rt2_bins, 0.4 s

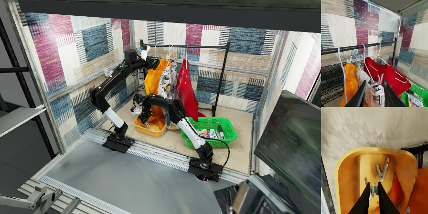R 194 214 69, 17 25 -95, 99 -4 16, 15. L 300 159 525, 85 -52 3, -52 -85 0, 34. Camera -884 -374 969, 78 33 -53, 39 -92 0

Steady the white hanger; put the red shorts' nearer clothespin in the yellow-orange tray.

0 128 128 116 128 128 128 226 128 128 128 128 129 128 156
